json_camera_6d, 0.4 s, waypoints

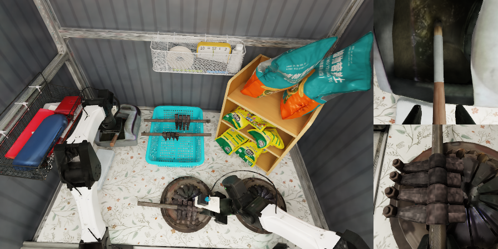R 64 335 747, -75 35 56, 9 -78 62, 16. L -355 31 925, -14 41 90, 99 4 14, 35. Camera 871, 2 -62 -78
{"right": {"position": [0.064, 0.335, 0.747], "rotation": [-0.654, -0.514, -0.555, 0.090, -0.781, 0.618], "gripper": 0.016}, "left": {"position": [-0.355, 0.031, 0.925], "rotation": [-0.021, -0.910, 0.414, 0.989, 0.041, 0.140], "gripper": 0.035}}

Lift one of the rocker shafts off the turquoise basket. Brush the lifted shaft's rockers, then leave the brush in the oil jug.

{"right": {"position": [0.062, 0.330, 0.744], "rotation": [-0.651, -0.519, -0.554, 0.079, -0.772, 0.630], "gripper": 0.000}, "left": {"position": [-0.355, 0.030, 0.925], "rotation": [-0.020, -0.911, 0.411, 0.989, 0.044, 0.144], "gripper": 0.036}}
